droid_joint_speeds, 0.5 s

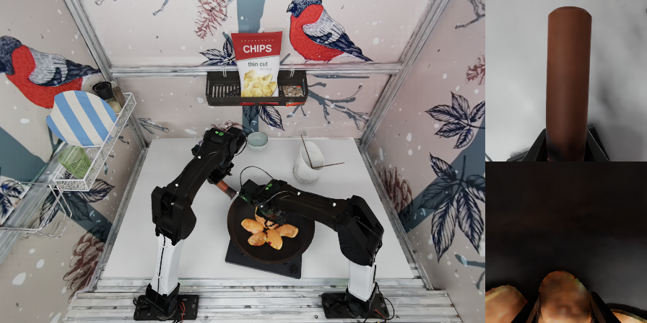R joints 51 111 86 -63 24 76, 287 -67 85, 31 -23 -92, -44 -89 8, 45. L joints -28 122 126 -91 -20 -80, 390 162 182, 19 29 -94, 80 -60 -2, 31. Camera -119 51 884, 64 0 -77, -1 -100 -1

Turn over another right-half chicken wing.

[0.00, 0.00, -0.01, 0.00, 0.00, 0.00, 0.50, 0.00, 0.00, 0.00, 0.00, 0.00, 0.00, 0.73]
